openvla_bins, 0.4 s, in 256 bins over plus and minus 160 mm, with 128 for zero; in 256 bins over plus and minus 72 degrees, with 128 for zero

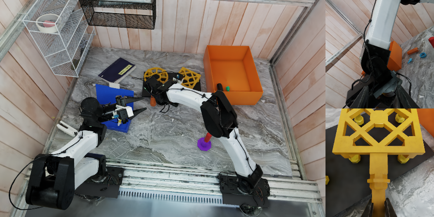R 64 -67 1024, 36 -13 92, 85 45 -26, 15. L -80 -17 775, 96 -26 11, 23 95 21, 35. Camera 894, 1 -52 -85

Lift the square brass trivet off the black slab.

128 128 128 128 128 128 0 128 128 128 128 128 128 101
